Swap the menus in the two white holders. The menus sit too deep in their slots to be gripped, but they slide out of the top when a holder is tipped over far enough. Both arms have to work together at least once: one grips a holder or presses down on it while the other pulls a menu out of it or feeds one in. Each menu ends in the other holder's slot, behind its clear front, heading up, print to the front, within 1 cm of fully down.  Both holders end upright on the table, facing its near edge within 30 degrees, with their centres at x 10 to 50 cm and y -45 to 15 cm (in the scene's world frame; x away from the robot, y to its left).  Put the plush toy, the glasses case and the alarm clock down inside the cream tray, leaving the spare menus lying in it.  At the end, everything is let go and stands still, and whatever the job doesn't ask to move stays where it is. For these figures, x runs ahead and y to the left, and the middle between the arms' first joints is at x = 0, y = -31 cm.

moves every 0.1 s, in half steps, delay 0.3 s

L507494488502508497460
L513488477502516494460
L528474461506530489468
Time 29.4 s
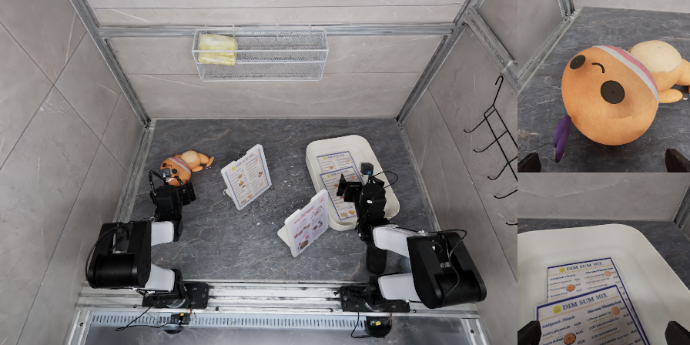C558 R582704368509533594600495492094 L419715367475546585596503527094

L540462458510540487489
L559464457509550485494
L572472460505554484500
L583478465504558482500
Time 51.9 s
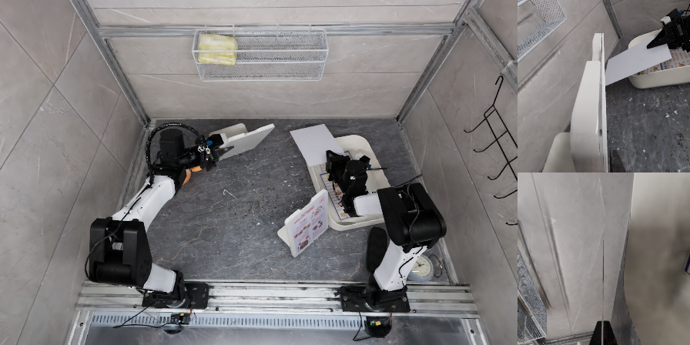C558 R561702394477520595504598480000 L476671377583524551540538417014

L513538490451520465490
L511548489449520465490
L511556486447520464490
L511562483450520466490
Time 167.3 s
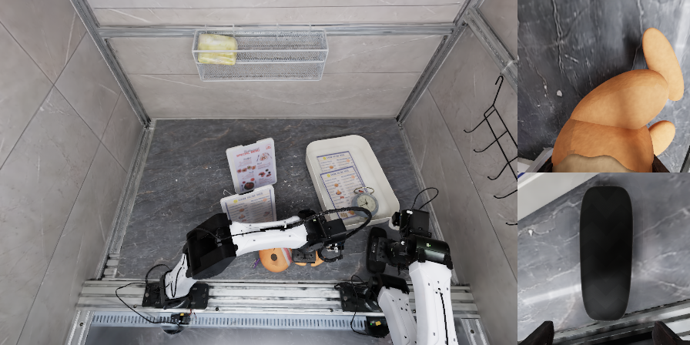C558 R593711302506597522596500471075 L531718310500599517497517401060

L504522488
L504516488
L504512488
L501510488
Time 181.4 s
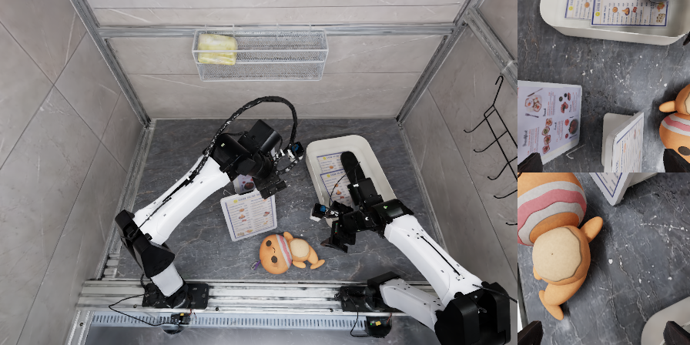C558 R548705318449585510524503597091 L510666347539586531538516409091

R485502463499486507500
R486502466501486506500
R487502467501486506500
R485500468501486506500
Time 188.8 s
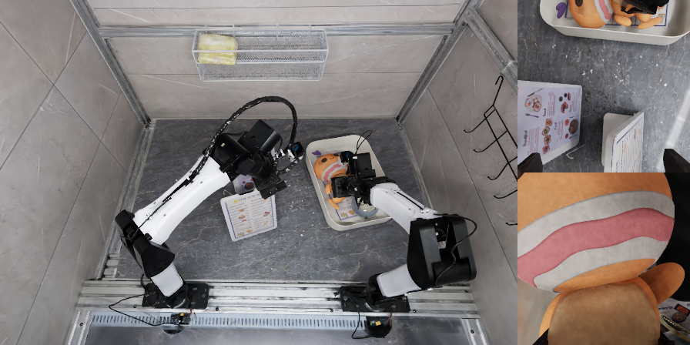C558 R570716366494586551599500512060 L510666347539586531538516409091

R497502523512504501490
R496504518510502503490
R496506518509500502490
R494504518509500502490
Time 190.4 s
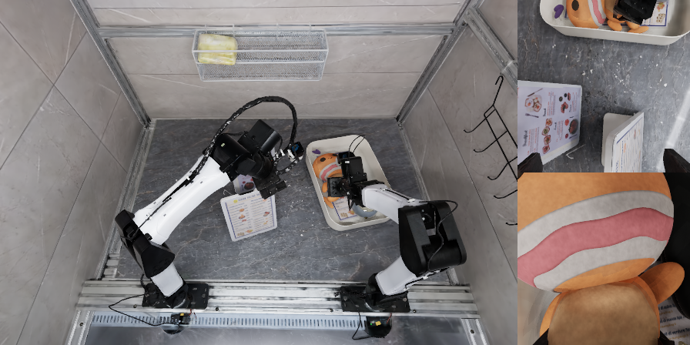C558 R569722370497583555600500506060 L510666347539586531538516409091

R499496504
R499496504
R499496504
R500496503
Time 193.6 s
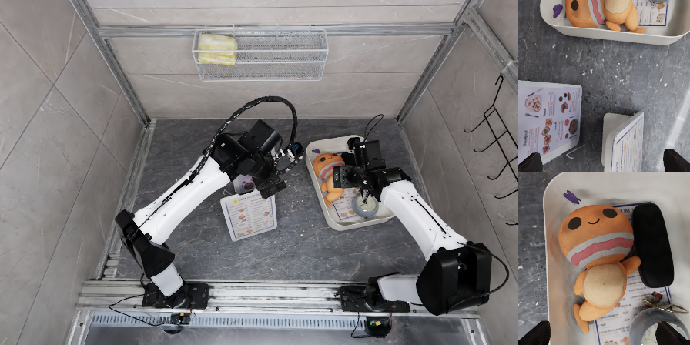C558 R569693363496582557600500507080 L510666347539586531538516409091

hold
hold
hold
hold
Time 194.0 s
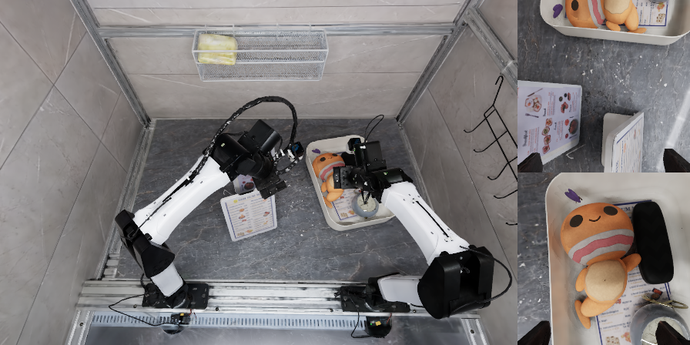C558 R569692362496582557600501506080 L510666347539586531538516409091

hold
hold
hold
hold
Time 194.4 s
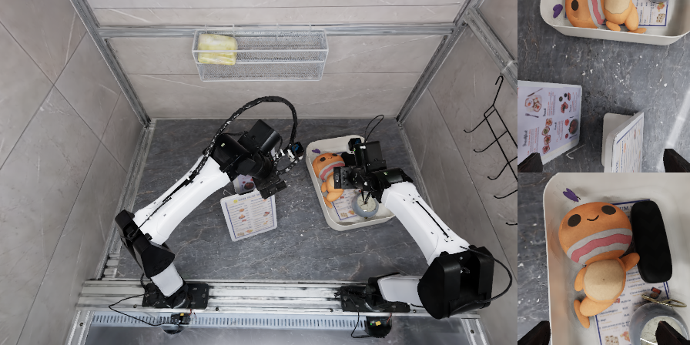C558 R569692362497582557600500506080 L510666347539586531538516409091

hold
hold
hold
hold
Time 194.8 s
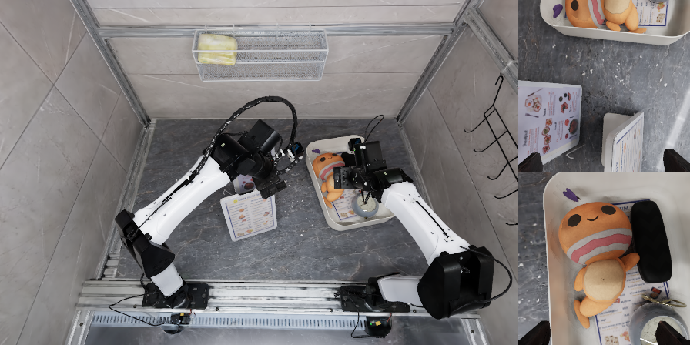C558 R570692362497582557600500506080 L510666347539586531538516409091

hold
hold
hold
hold
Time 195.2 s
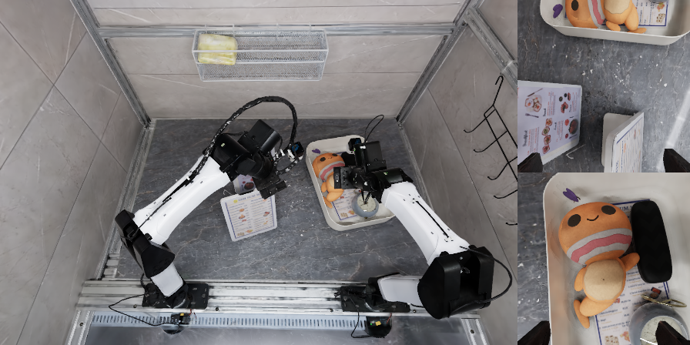C558 R570692362497582557600500506080 L510666347539586531538516409091

done
